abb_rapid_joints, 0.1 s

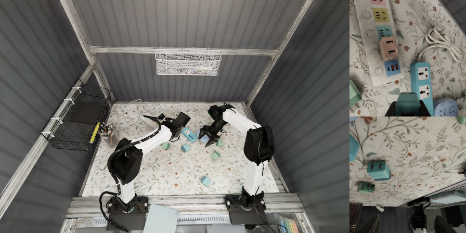R joints 17 116 95 -79 -35 77, 306 -109 128, -31 50 -81, -88 -47 5, 63. L joints -41 104 81 -35 -26 -78, 390 66 151, 64 3 -77, 54 -73 42, 26. Camera -112 80 887, 63 -2 -78, -2 -100 1
T_ROB_R: MoveAbsJ [17.0,116.1,95.3,-78.7,-34.6,77.1], vmax, fine, tool0;
T_ROB_R: g_MoveTo 62.8;
T_ROB_L: MoveAbsJ [-40.7,104.3,81.3,-35.5,-25.6,-77.6], vmax, fine, tool0;
T_ROB_L: g_MoveTo 25.5;

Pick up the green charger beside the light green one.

T_ROB_R: MoveAbsJ [16.7,113.2,91.4,-75.5,-27.3,75.9], vmax, fine, tool0;
T_ROB_R: g_MoveTo 63.9;
T_ROB_L: MoveAbsJ [-36.6,109.5,90.1,-44.4,-27.0,-75.4], vmax, fine, tool0;
T_ROB_L: g_MoveTo 0.0;
